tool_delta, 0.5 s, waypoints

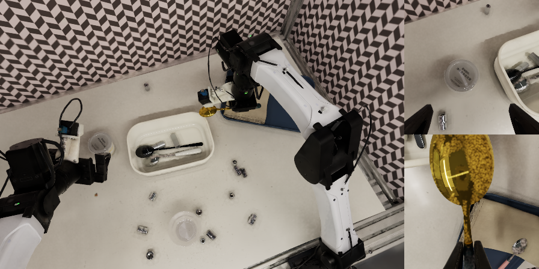R 108 663 377, -1 100 2, -12 -2 99, 11. L -285 640 218, 13 73 67, 99 -5 -13, 89. Camera 766, 1 92 40, 100 -1 0

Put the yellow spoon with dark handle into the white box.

R627435477492501495489 L460471529488533515501
